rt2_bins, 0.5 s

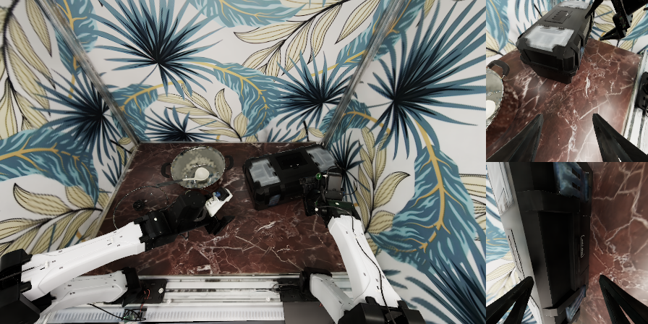R 310 -325 164, 66 2 -75, -74 -19 -65, 93. L 223 -11 194, 47 -66 -59, -82 -58 0, 71. Camera -39 -63 796, 62 -2 -78, -1 -100 1

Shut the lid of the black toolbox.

0 115 127 142 127 127 128 0 128 128 128 128 128 128 61
